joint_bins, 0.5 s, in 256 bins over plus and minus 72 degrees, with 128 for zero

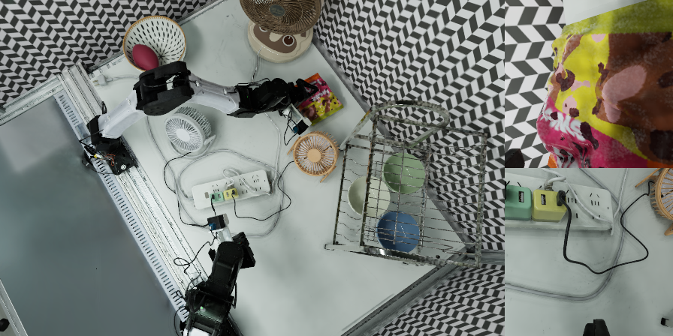R joints 37 44 39 -44 1 -39, 193 -163 161, 52 37 -77, 85 -34 41, 0. L joints -22 139 89 23 -9 87, 601 96 47, 87 -18 -45, -44 9 -89, 86. Camera 214 -183 1089, 11 17 -98, 84 -54 0

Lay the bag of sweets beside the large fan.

128 128 128 128 128 128 0 128 128 129 127 127 128 203
